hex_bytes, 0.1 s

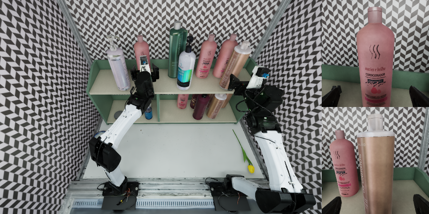R 375 393 498, 0 -12 99, 100 1 0, 93. L -94 406 605, -18 -12 98, 98 0 18, 94. Camera 899, -1 78 63, 100 1 0

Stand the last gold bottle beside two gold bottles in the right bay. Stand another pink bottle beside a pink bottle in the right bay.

7FD7FA8218008008000008017F68268118067F9000
